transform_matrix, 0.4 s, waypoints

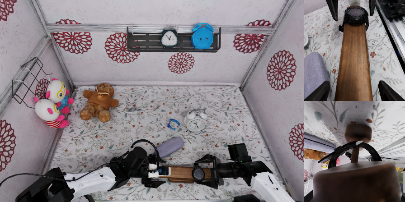R 145 -151 101, 13 81 -57, -99 6 -13, 82. L 156 4 80, 13 -82 -56, -95 5 -30, 75. Camera -113 64 882, 64 -2 -76, -1 -100 1
right matrix: 0.074 -0.989 0.128 0.145 -0.584 0.061 0.810 -0.151 -0.809 -0.135 -0.573 0.101; gripper: 0.082
left matrix: -0.273 -0.953 0.132 0.156 -0.571 0.050 -0.820 0.004 0.774 -0.299 -0.557 0.080; gripper: 0.075

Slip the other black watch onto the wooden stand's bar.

right matrix: 0.180 -0.957 0.226 0.144 -0.655 0.054 0.754 -0.193 -0.734 -0.284 -0.617 0.084
left matrix: -0.161 -0.970 0.181 0.153 -0.618 -0.044 -0.785 0.038 0.770 -0.238 -0.592 0.111; gripper: 0.076
